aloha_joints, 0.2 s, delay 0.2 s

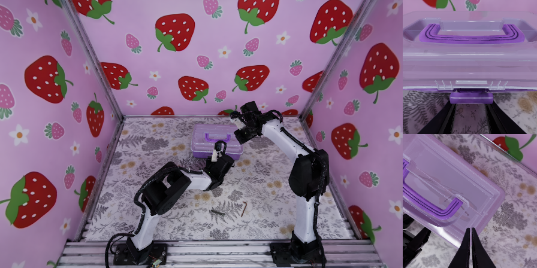R joints 21 118 108 -54 -3 -12, 467 -121 143, 39 20 -90, 53 -85 4, 4. L joints -49 119 66 17 -38 -25, 411 -10 55, 88 -7 -48, -8 -100 0, 45. Camera -117 65 880, 64 0 -77, -1 -100 -1
[-0.849, 2.084, 1.151, 0.296, -0.668, -0.428, 0.49, 0.366, 2.066, 1.887, -0.946, -0.059, -0.204, 0.05]

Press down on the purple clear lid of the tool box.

[-0.821, 2.068, 1.309, -0.085, -0.552, -0.532, 0.35, 0.370, 2.095, 1.868, -1.000, -0.065, -0.214, 0.04]
